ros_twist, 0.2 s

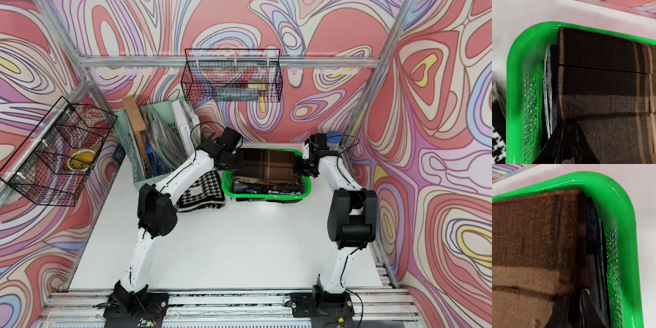R 476 -272 123, 48 25 -84, -8 -94 -33, 9. L 488 -18 143, 47 -26 -85, -4 -96 28, 9. Camera -116 -60 888, 63 0 -78, 0 -100 -1

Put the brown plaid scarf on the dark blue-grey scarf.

right_twist: {linear: {x: 0.001, y: 0.002, z: 0.004}, angular: {x: 0.00, y: 0.00, z: 0.00}}
right_gripper: {position: 0.000}
left_twist: {linear: {x: -0.004, y: -0.001, z: 0.000}, angular: {x: 0.01, y: 0.00, z: 0.01}}
left_gripper: {position: 0.000}
